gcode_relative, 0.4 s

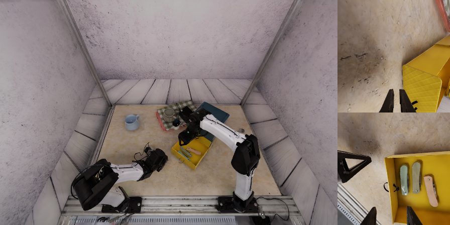R 290 -26 164, -5 29 -96, 67 -70 -24, 40. L 247 80 49, 59 -42 -69, 49 -49 72, 6. Camera -129 57 903, 66 0 -75, 0 -100 0

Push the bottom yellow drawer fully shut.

T1 G91 G1 X43.1 Y-54.5 Z68.5 A9.2 B5.6 C-28.0 S47.0
T2 G91 G1 X17.5 Y-42.6 Z-20.3 A1.4 B2.3 C-2.8 S6.2
